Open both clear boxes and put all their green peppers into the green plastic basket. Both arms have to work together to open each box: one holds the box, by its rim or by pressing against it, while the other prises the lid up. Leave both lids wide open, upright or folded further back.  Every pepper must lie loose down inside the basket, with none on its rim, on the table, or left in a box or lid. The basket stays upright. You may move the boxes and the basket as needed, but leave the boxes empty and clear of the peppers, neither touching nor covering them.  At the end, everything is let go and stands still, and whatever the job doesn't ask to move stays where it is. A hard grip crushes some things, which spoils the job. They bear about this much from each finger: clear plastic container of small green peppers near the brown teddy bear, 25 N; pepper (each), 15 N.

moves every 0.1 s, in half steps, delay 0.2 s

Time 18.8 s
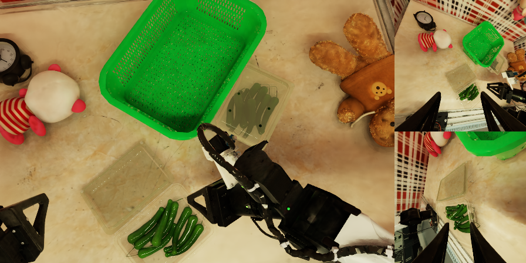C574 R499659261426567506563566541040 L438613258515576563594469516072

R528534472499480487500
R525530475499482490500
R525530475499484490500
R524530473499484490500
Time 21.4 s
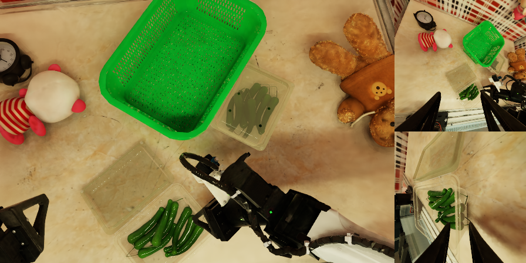C574 R500674254433574494561559553034 L438613258515576563594469516072

R492504508503504500493
R493504507503504500493
R494502506503504500493
R497498503501502501493
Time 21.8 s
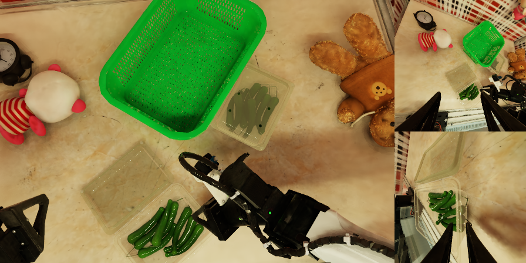C574 R499675255433574496562558552024 L438613258515576563594469516072

R499498501500500500493
R500500500500500500493
R503500500499500499493
R503502500499500499494
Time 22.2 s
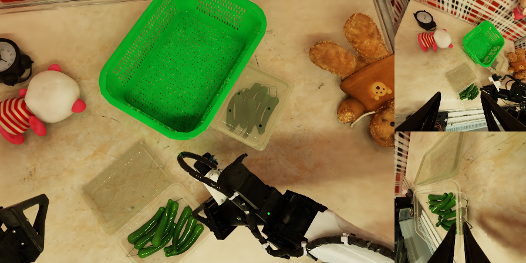C574 R498675255433574497562558553014 L438613258515576563594469516072

hold
hold
hold
R503502497499500499506
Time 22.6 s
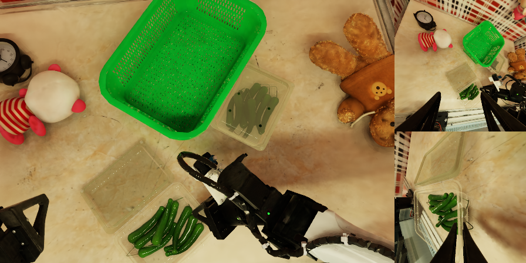C574 R498675255432574497562558553012 L438613258515576563594469516072

hold
R501488496
R501476496
R499452493
R494428492
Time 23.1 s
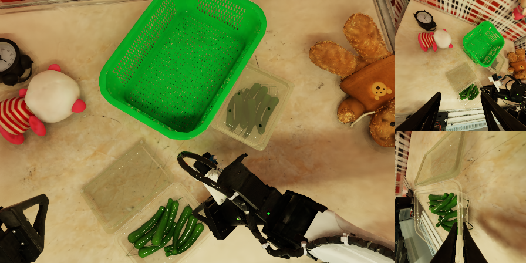C574 R498674255433574497562558552012 L438613258515576563594469516072

R487408493
R482398493504498507500
R486400491503500506500
R489406489
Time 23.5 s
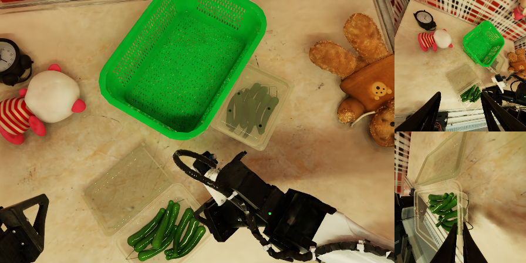C574 R498665254435576496563558552012 L438613258515576563594469516072

R492418489
R492428492
R494448494503500506500
R494462497504500507500
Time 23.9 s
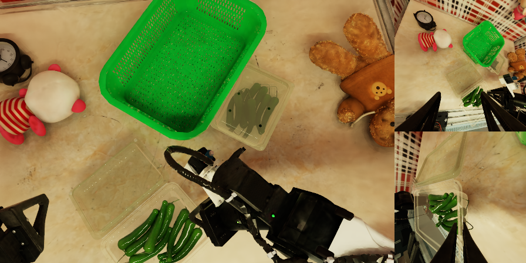C574 R497655253435576496564557551012 L438613258515576563594469516072

R493468499506500508500
R490466501506498508500
R487466501506498511500
R486464503507498513500
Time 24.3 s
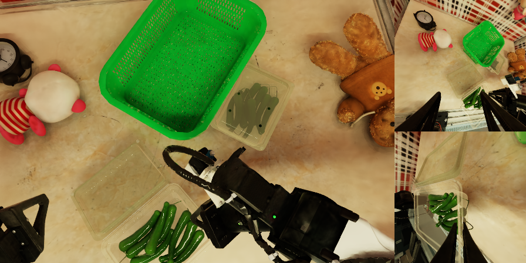C574 R498654252437578495566556550012 L438613258515576563594469516072

R486466503507498513500
R487472504504498510500
R487484504504500507500
R492494503
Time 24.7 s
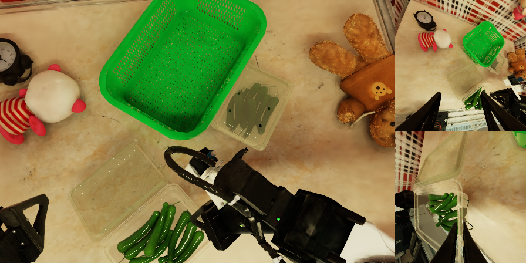C574 R497651252435576496564557552012 L438613258515576563594469516072

R496500501
hold
R501504501
R503504500
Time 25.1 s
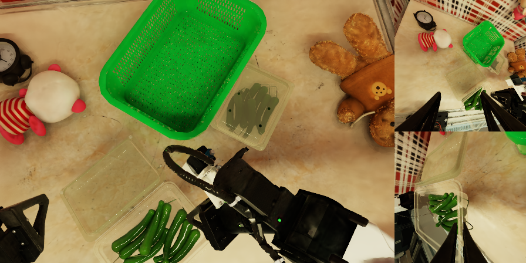C574 R496649253433574497562558553012 L438613258515576563594469516072

R503506500
R503506500
R503506500
R504506499
R504506499
R504506499
R503504500
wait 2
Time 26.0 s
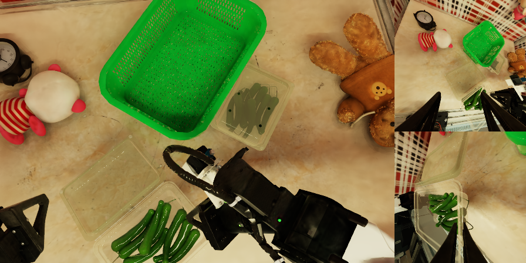C574 R496650253433574497562558552012 L438613258515576563594469516072

hold
R503496511
R504490524
R506478545503500503500
R506466565504498504500
R500466557504496504500
R500468557504494504500
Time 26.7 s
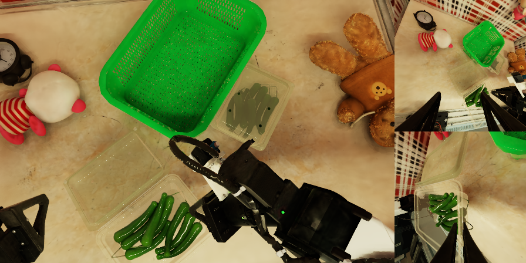C574 R498648259432573501563558551012 L438613258515576563594469516072

R501470555504492504500
R503468565504492504500
R504466575506494503500
R504466575507496501500
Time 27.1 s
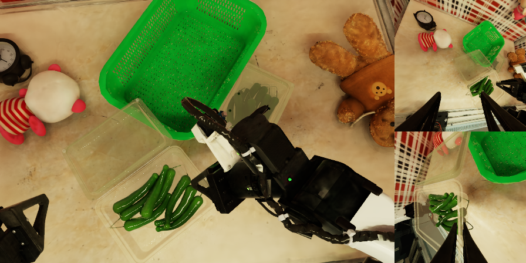C574 R498642271430571505563559551012 L438613258515576563594469516072

R503468571507496501500
R504474572507496499500
R504478575507498499500
R506480576508500497500
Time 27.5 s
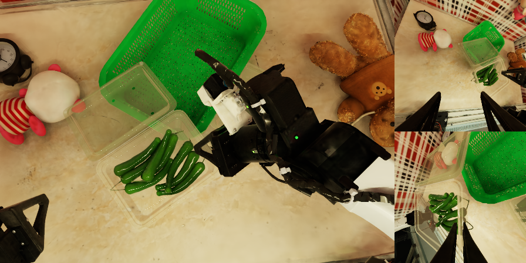C574 R500637285429569511564557552012 L438613258515576563594469516072

R507484578510502496500
R507488581510504493500
R508490585511508492500
R513498589513510487500
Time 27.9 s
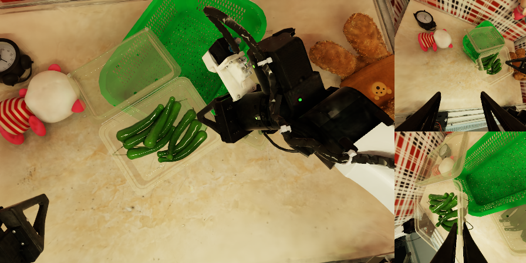C574 R501633298430569518566554553012 L438613258515576563594469516072

R517502591516512484500
R517504593516514482500
R520506593517516480500
R523508596517516477500
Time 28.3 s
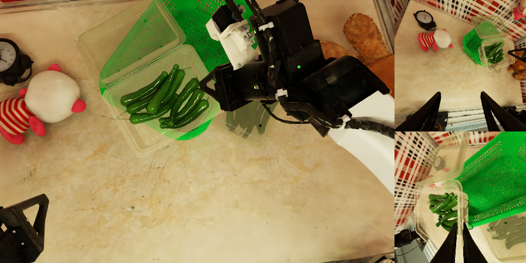C574 R502632312434570528572547551012 L438613258515576563594469516072

R525510596518518476500
R525510599517518475500
R527512598517518475500
R528512593517516475500
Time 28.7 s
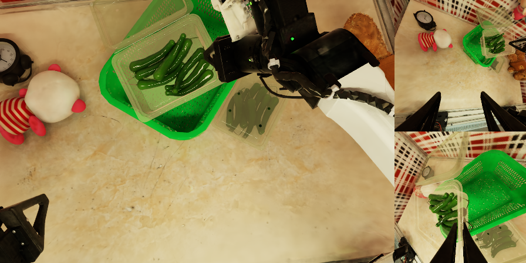C574 R504632327444572541580535548012 L438613258515576563594469516072

R524514566510512479500
R524514558509510480500
R521512550507508482500
R518510550507508482500
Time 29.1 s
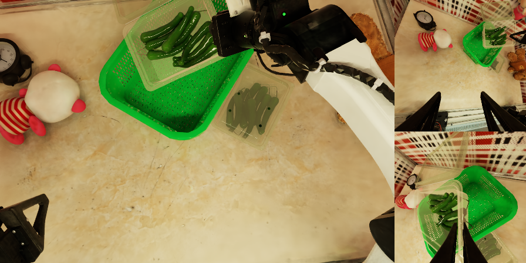C574 R507632339453573550586525544012 L438613258515576563594469516072

R517514545506508483500
R516514538503506486500
R516516530501504487500
R516516527501504490500
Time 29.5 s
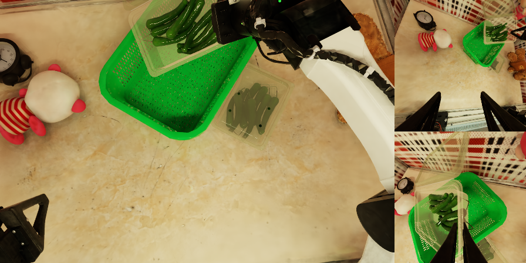C574 R508632345458573555589519542012 L438613258515576563594469516072

R513514524501504490500
R510514527501504490500
R508512528503504489500
R510514524501502490500
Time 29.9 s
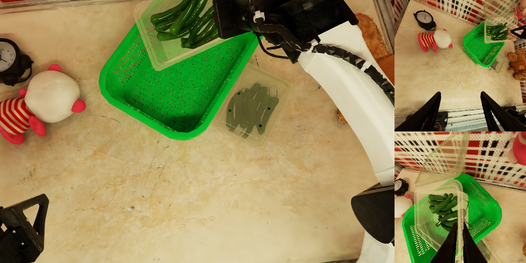C574 R509632348461573556590516541012 L438613258515576563594469516072

R510516516500502492500
R508516511499502493500
R507516510499500493500
R504516510499500493500
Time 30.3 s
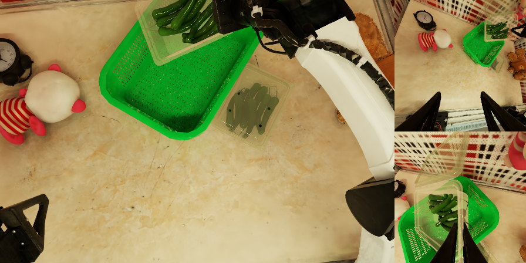C574 R510632350463573558591514540012 L438613258515576563594469516072

R504514510499500493500
R504514507
R506510503
R504504501
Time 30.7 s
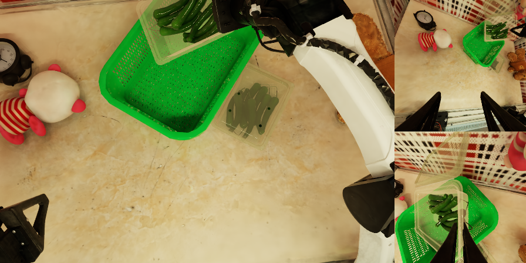C574 R510633351465574557591513540012 L438613258515576563594469516072

hold
hold
hold
hold
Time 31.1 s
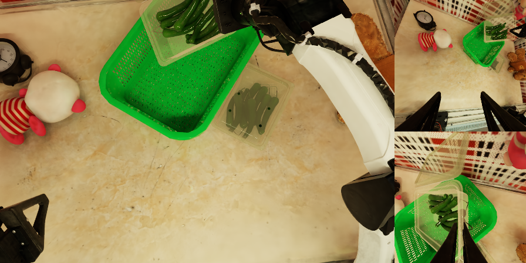C574 R511634351466574557591512540012 L438613258515576563594469516072

hold
R494500497504498499500
R492498494507498496500
R484500490517496489500
R482496487527494484500
R467482479537490480500
R460452477548486480500
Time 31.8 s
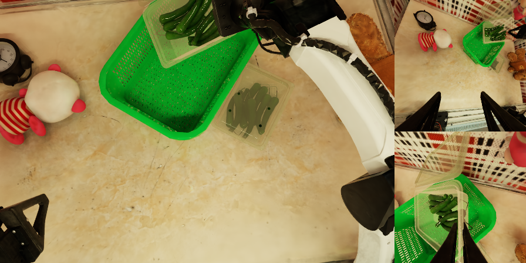C574 R511641351470576557591505540012 L438613258515576563594469516072

R459432482558486482500
R463434480561486482500
R466444480561488482500
R466450477561490482500
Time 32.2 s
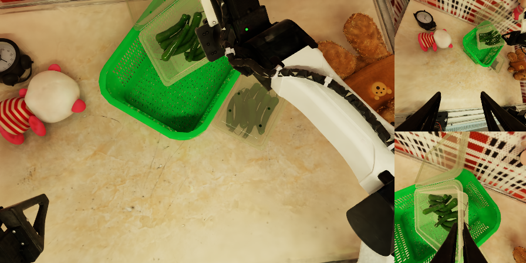C574 R505643345474570567586485548012 L438613258515576563594469516072

R466452472559490480500
R466456466558490479500
R468458459557488477500
R470460456555488479500
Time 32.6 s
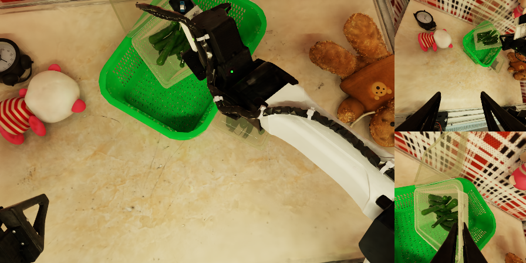C574 R499643340476554581580464548012 L438613258515576563594469516072

R472464452552488479500
R470466450551488480500
R472468449547488482500
R473468448544486482500
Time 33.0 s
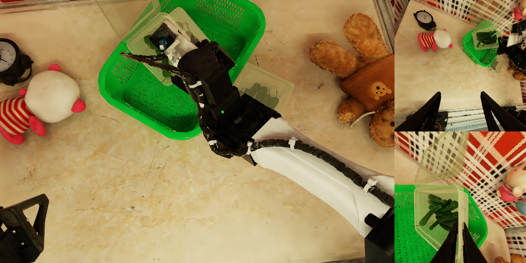C574 R495642335477535591573444540012 L438613258515576563594469516072

R475468446542486483500
R476470445542486483500
R479470445542486486500
R483472449542488486500
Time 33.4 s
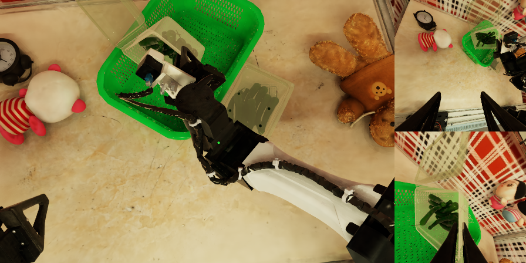C574 R491641329474520594564430533012 L438613258515576563594469516072

R487474456544490487500
R490476462544492490500
R493476465545492492500
R494474463545490492500
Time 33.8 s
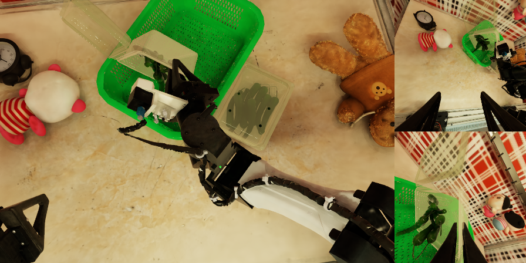C574 R488640323468506595554419523012 L438613258515576563594469516072

R497466463545488494500
R496460462545488494500
R496446467537488497500
R497436475531488497500
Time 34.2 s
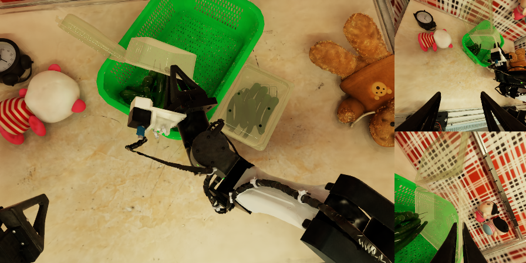C574 R488639321466490593548413508012 L438613258515576563594469516072

R500428483520490500500
R504420493511494503500
R506418494506496506500
R506420497503496508500
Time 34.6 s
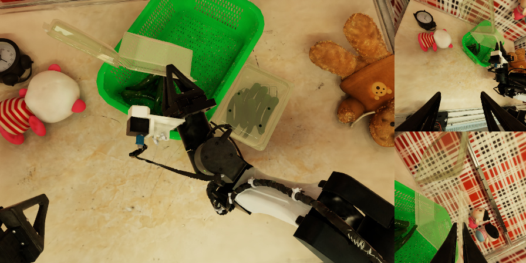C574 R487634320462483591544410502012 L438613258515576563594469516072

R506444497501496507500
R504470496
R503484494
R503482492
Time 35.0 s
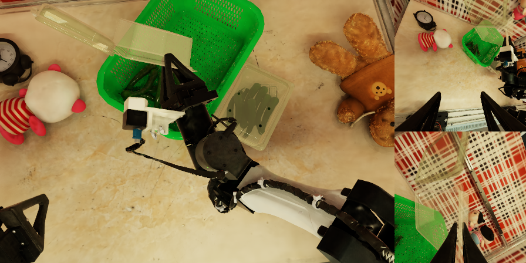C574 R487626320462481591546411500012 L438613258515576563594469516072

R506478492501496504500
R504482493501498504500
R504494496
R501508499
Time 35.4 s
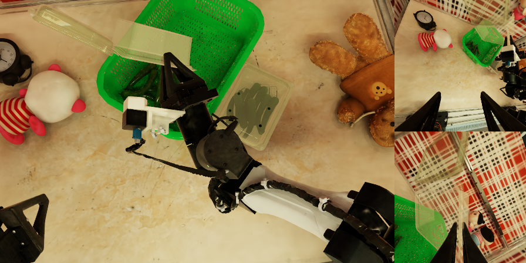C574 R487624320461480590547412501012 L438613258515576563594469516072

R501512499
R501510499
R500508500
hold
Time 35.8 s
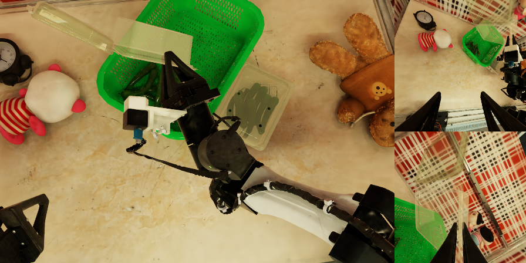C574 R487624319461480590547412501012 L438613258515576563594469516072

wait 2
R497500492496500504500
R493498482494502508500
R489492460486504517500
R485484439479504524500
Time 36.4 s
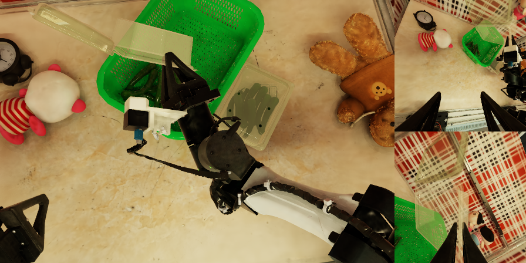C574 R487624319461481590548412502012 L438613258515576563594469516072

R482476422470506532500
R486472421466510537500
R492482426462512538500
R492490432459514538500
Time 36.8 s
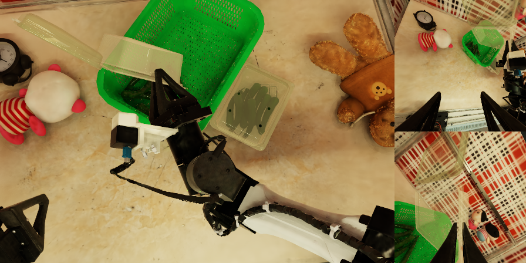C574 R482621307462486591559420512012 L438613258515576563594469516072

R490492436458516540500
R490490439458516540500
R492492441458514540500
R494498441456514538500
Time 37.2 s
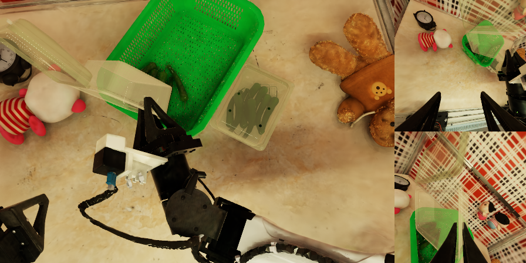C574 R478619294466498594573436525012 L438613258515576563594469516072

R494504443455512537500
R494510443455512534500
R496516445455512534500
R497522446455512531500
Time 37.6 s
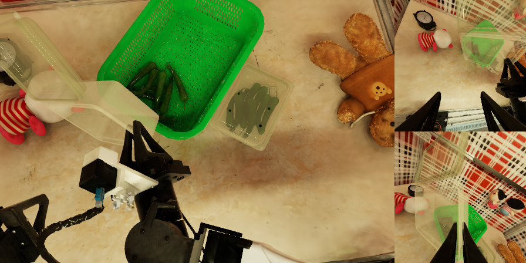C574 R474618284467512594584458535012 L438613258515576563594469516072

R497528446455512531500
R497534449455510528500
R494548449453510527500
R489560449452508523500
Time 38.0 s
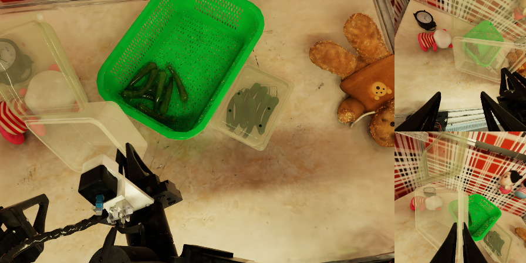C574 R471618275466526590591484539012 L438613258515576563594469516072

R483572446450506521500
R480576446452506520500
R480578446450506521500
R479578445450506521500
